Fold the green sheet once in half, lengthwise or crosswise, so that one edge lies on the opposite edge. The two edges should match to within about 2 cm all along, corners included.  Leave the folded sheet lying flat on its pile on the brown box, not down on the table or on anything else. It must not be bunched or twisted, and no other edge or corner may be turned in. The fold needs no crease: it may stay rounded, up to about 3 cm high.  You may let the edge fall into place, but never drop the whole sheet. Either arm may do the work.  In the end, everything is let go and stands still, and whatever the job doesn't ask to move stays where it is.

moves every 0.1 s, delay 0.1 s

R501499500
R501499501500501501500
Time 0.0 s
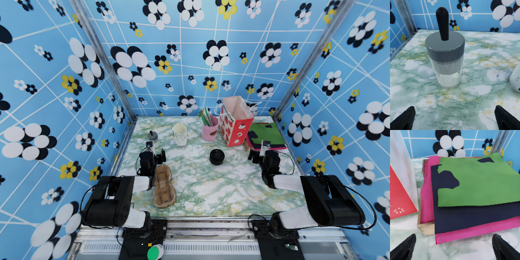C551 R596684357517542589598495483093 L435683357489540591599501512094

R504494503499503505494
R507490505499506508494
R513480513498511516485
R519469521499516521488
R525466532497521529478
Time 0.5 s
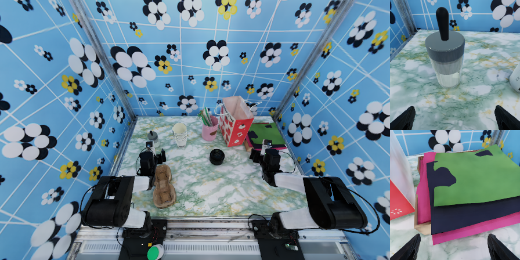C551 R598683359519547586597502478079 L435683357489540591599501512094

R527472537494524534484
R529483547490527541473
R529496553486530546481
R526509556484531549473
R522514556484532550482
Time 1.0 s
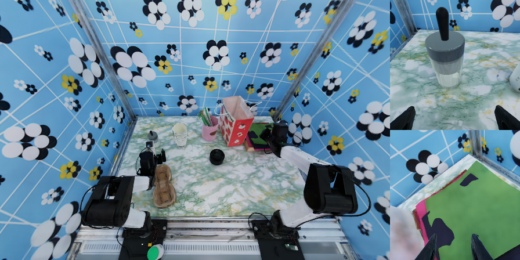C551 R609668382522558578577539449038 L435683357489540591599501512094

R516520550484531548490
R512524544484530547500
R506527531485527542500
R502527522486524537500
R499524509488519529500
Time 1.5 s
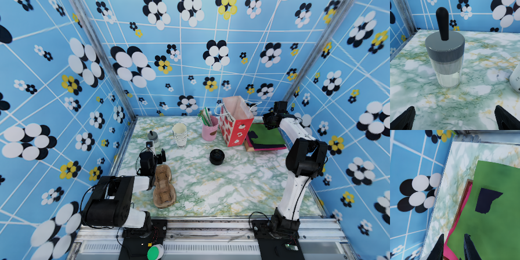C551 R616672408510576564526560424024 L435683357489540591599501512094

R498519504490515523500
R499514497492511516500
R501508496494508511500
R502505495496505506500
R503503496497503504500
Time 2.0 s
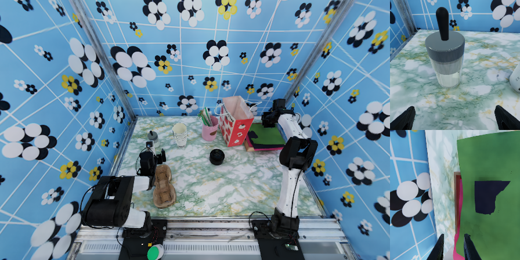C551 R615678411501583556501556417024 L435683357489540591599501512094

R504502498498502502500
R504501499
R505501499
R505502499
R503502498
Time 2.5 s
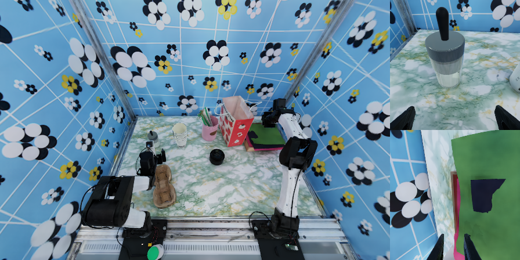C551 R615678411500584555498555416024 L435683357489540591599501512094

hold
hold
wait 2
R500503503
R500506506
R500510509501501500500
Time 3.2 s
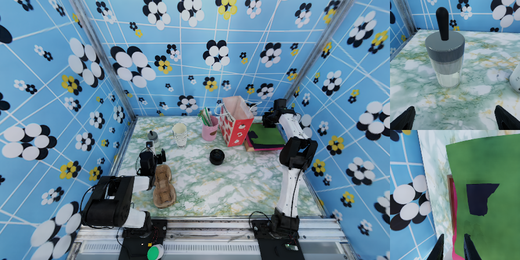C551 R616679411500584554497554416024 L435683357489540591599501512094

R500513510
R500513509
R500509510
R500505508503501499500
R500504506
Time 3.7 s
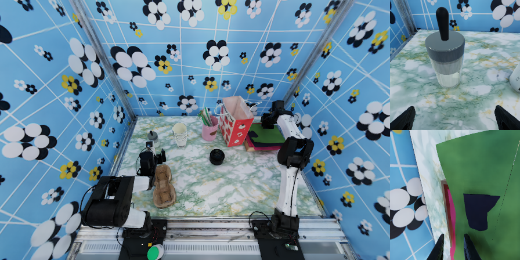C551 R617683413500585553496553416024 L435683357489540591599501512094

R499505504
R499507502
R498506501
R498505501
R498505500
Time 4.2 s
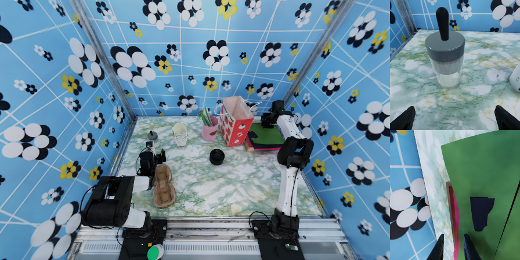C551 R617683414501583555496555417024 L435683357489540591599501512094

R499506500
R499505500
R499504498
R500503497
R500503496
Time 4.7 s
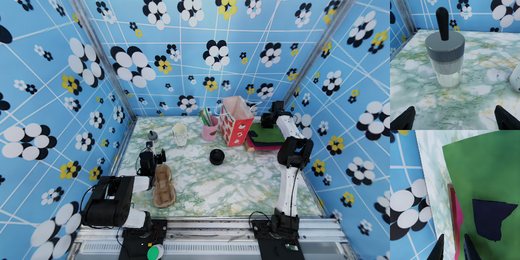C551 R617684415501582557496557418024 L435683357489540591599501512094

R500503496
R500503496
R500502496
R500503496
R500502496
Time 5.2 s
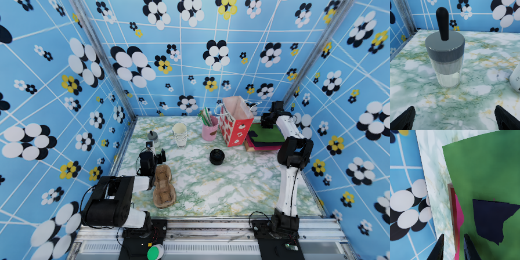C551 R617684415501582557496557418023 L435683357489540591599501512094

R500502496
R500502496498500500476
R500502496498500500476
R500499500500499500492
R500498500500499500492
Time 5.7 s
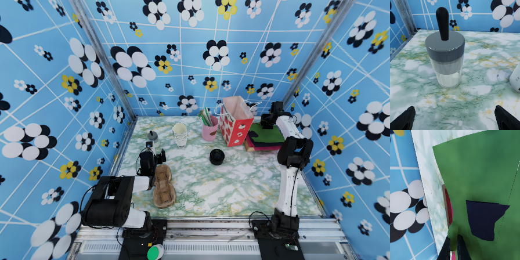C551 R617685414502583555496555417008 L435683357489540591599501512094

R499498500500499500492
R499498500
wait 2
R499498500
R499498500
R499498500
hold
R500498501
R499498501
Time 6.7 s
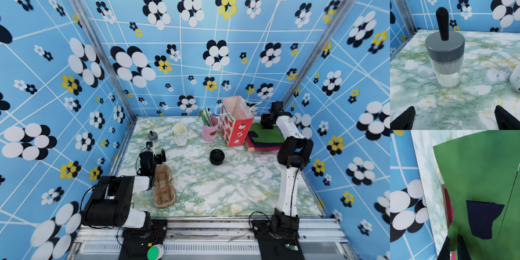C551 R617685414502584555496555416008 L435683357489540591599501512094

R499498501
R499499502
R500499502
R500499502
R500494503502500500509
R500489503503500500500
R500480503505500500500
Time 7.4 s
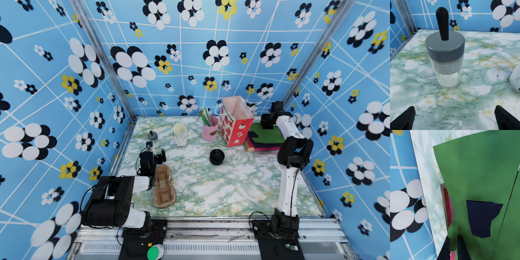C551 R617685413502584554497554416008 L435683357489540591599501512094

R500470504507500500500
R499463501508500500500
R499456499509500500500
R500450497510500500500
R500448498511500499500
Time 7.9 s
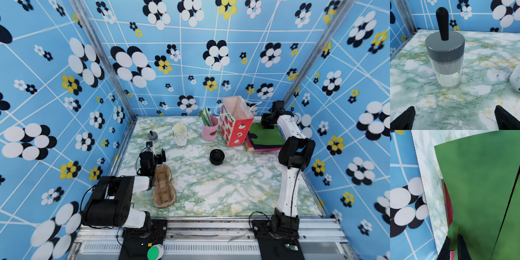C551 R616681411501584554496554416008 L435683357489540591599501512094

R501450496511501499500
R502454495511501499500
R503457493511501499500
R503458492512501499500
R505461494513501499500
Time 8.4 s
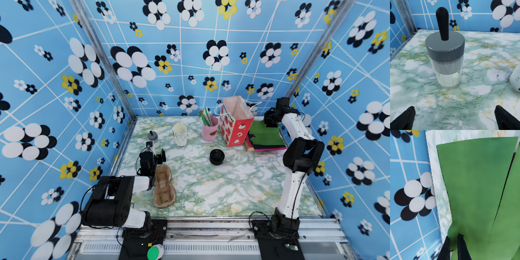C551 R615671406501582557497557418008 L435683357489540591599501512094

R506464496513501499500
R507468501512501499500
R507472504511501498500
R507475507510501498500
R507477508510501498500
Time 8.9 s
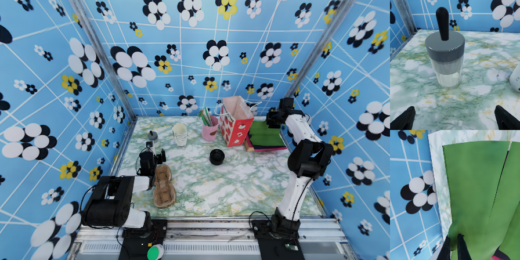C551 R615667401501581558496558419008 L435683357489540591599501512094

R507477509510501498500
R506477509510501499500
R506477509510501499500
R506477509510501499500
R506478509509501498500
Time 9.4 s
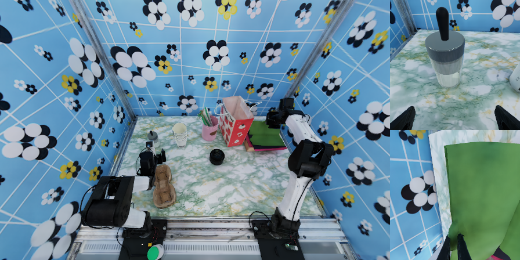C551 R615666401501580560496560420008 L435683357489540591599501512094

R505483508507500499500
R502491506504500499500
R501497504
R500499502
hold
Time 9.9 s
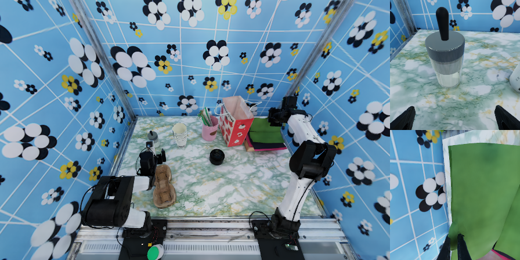C551 R616661403502576565497565424008 L435683357489540591599501512094

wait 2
R500495502507500500500
R500489502514500500500
R499491492519500499500
R500489485523500499500
R501490481524501499500
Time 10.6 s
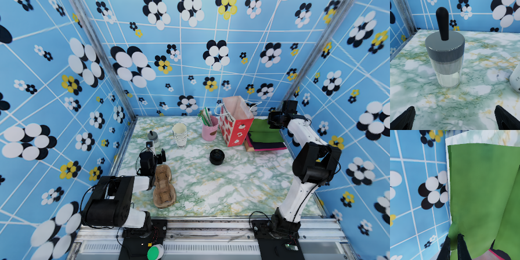C551 R615662400502570571497571430008 L435683357489540591599501512094

R502490482525501499500
R502493482524501499500
R501497481523500499500
R501499479521500499500
R501502477519500499500
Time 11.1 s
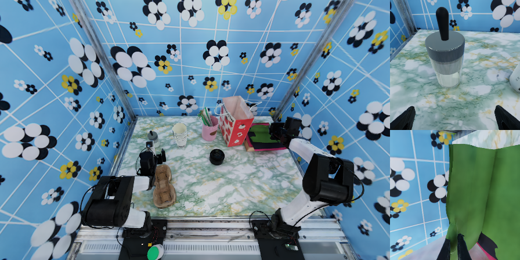C551 R615665388503552585498585448008 L435683357489540591599501512094

R500507474517500500500
R500511473515500500500
R500515474512500500500
R499516476511500499500
R499515480509499499500
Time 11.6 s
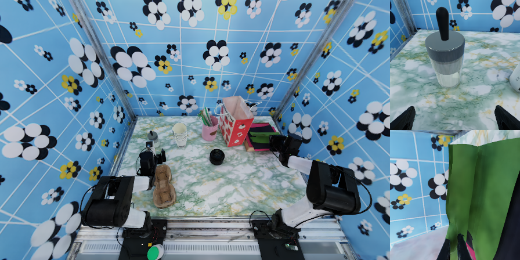C551 R615673375503541591497591459008 L435683357489540591599501512094

R499517483506499499500
R500514489504499500500
R499516492501499500500
R498516495
R498516496
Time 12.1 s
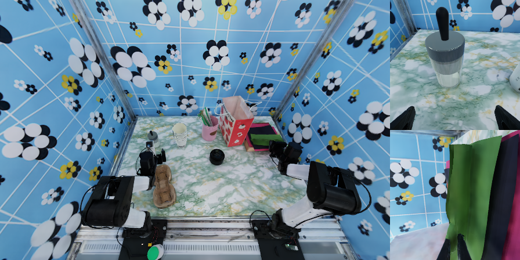C551 R615677370503535594498594465008 L435683357489540591599501512094

R499515496
R499515496
R499516495497500501500
R499514496497500501500
R499511497
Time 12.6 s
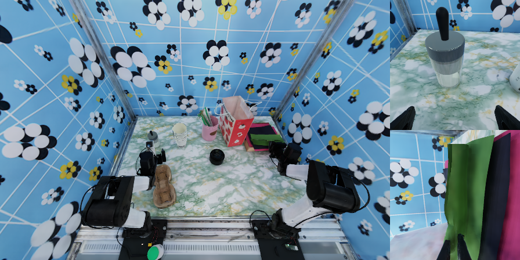C551 R615678369503535594498594466008 L435683357489540591599501512094

R499507498
R499504499
R499502499
hold
hold
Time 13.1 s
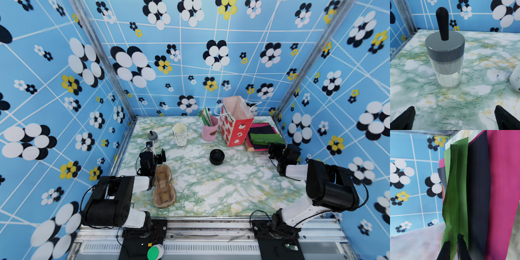C551 R615680369503536593497593464008 L435683357489540591599501512094

hold
R500500500500500500514
R500500500500500500511
R500500500500500500506
hold
hold
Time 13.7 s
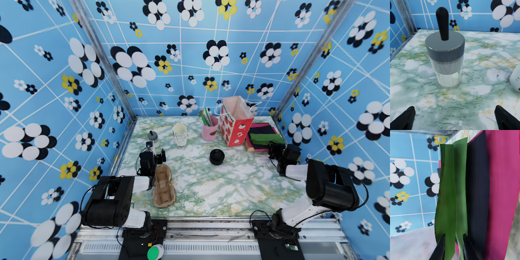C551 R615680369503536593497593464020 L435683357489540591599501512094

hold
R500498494
R499496489
R499490481
R500479477
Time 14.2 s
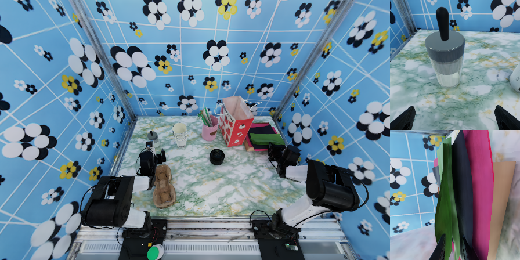C551 R615683366503539592496592461020 L435683357489540591599501512094

R501469478503500498500
R500467480
R499474485
R499482488
R499493492
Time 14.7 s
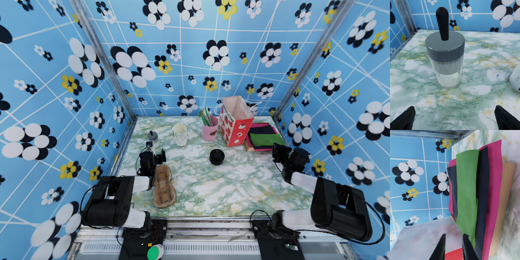C551 R615672359504535594498594466020 L435683357489540591599501512094

R499498495
R499497498
R500494499
R500492500
R500492500
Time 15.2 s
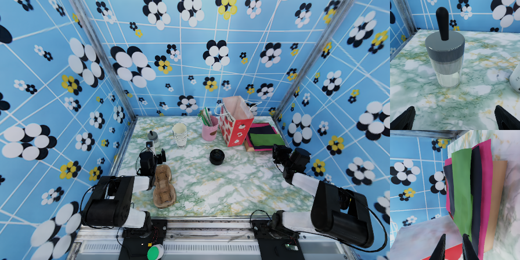C551 R615673358503538592497592462020 L435683357489540591599501512094

R501491501
R501493501
R501496501
R501497501
R501497501
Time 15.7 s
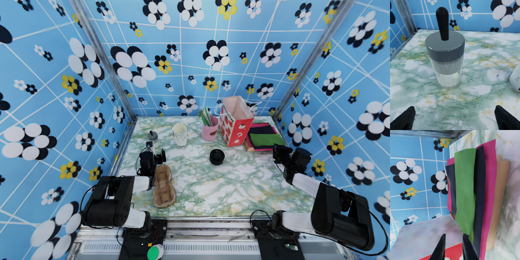C551 R615671357503537593498593463020 L435683357489540591599501512094

R501497501
R501497501
R500497502
R500498502
R500498502
R500498501
R500498501
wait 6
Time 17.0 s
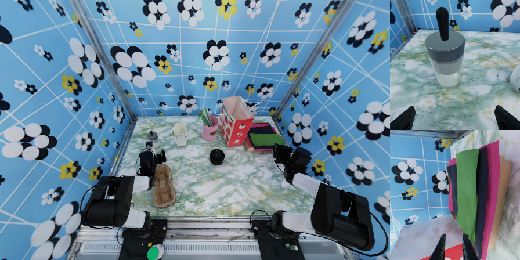C551 R615670358503536593498593464020 L435683357489540591599501512094

hold
hold
hold
hold
hold
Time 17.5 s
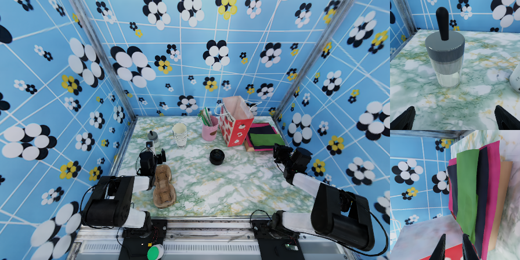C551 R615670358503536593498593464020 L435683357489540591599501512094

hold
hold
hold
hold
hold
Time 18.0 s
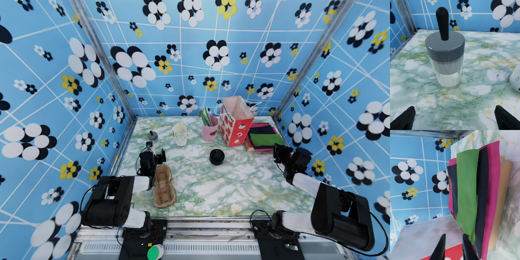C551 R615670358503536593498593464020 L435683357489540591599501512094

done
